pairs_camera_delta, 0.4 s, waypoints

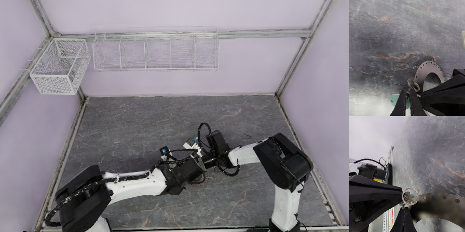R 39 229 850, -91 40 5, 12 16 98, 2. L 6 225 838, 2 3 100, 92 -40 -1, 5. Camera 871, 0 -64 -77

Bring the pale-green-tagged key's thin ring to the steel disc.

R: position x=+1 y=-2 z=+3 rotation rx=+0.4 ry=+1.1 rz=+0.1 grip=-2 | L: position x=+2 y=-3 z=-1 rotation rx=+0.7 ry=+0.4 rz=-0.4 grip=-2
